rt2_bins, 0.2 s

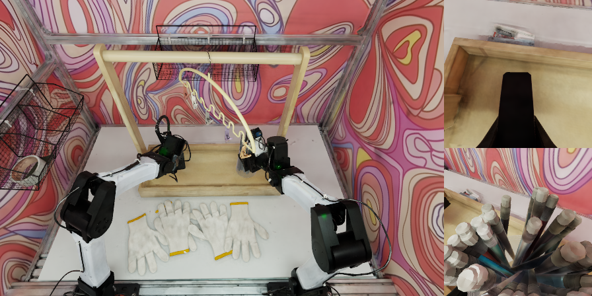R 443 -165 165, 77 43 -47, 49 -87 0, 79. L 467 138 84, 65 11 -75, 16 -99 -1, 30. Camera -133 -62 884, 64 0 -77, -1 -100 0

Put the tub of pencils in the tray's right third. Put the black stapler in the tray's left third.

0 128 128 124 128 128 128 149 128 128 123 128 129 129 255
